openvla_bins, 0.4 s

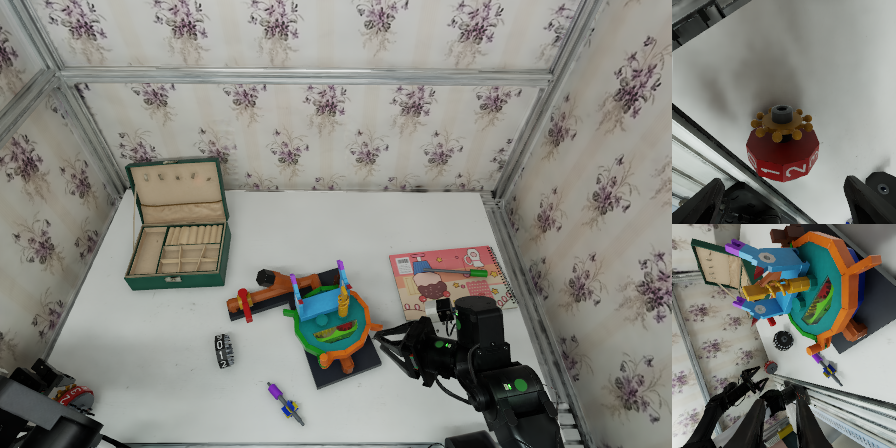R 86 208 695, -75 0 67, 37 83 42, 22. L -528 333 726, 13 41 90, 47 -83 31, 89. Camera 867, 2 -65 -76

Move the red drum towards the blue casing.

128 128 128 128 128 128 64 129 132 139 128 128 128 255
